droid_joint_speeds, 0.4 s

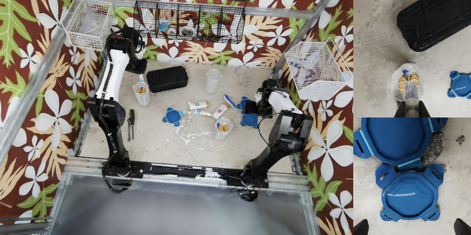R joints -10 99 70 -52 0 -2, 337 -358 69, 14 -4 -99, -13 -99 2, 93. L joints -5 111 125 -82 3 5, 426 256 253, 36 -8 -93, -20 -98 0, 14. Camera -178 43 944, 47 2 -88, 7 -100 2

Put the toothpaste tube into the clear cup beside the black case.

[0.16, 0.10, -0.14, 0.21, 0.31, 0.13, 0.00, 0.00, -0.13, -0.44, 0.30, 0.02, -0.01, 0.89]
